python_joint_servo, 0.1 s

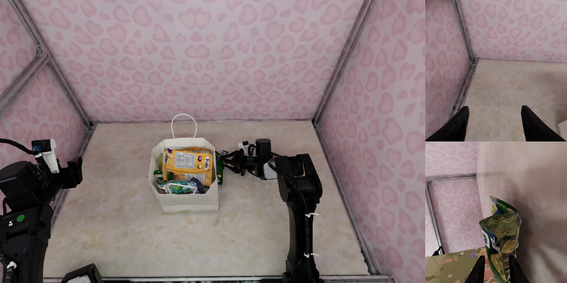R joints 6 130 70 25 -60 61, 474 -105 47, 31 91 -28, -14 -25 -96, 28. L joints 21 47 50 -24 15 6, 299 373 302, 93 8 -35, 9 -100 0, 64. Camera -116 -66 880, 64 1 -77, -1 -100 -1
right.servo_j([0.104, 2.272, 1.223, 0.443, -1.053, 1.070])
right.gripper.move(0.028)
left.servo_j([0.374, 0.821, 0.880, -0.423, 0.268, 0.104])
left.gripper.move(0.064)

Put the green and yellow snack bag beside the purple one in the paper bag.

right.servo_j([0.118, 2.259, 1.246, 0.454, -1.044, 1.093])
right.gripper.move(0.021)
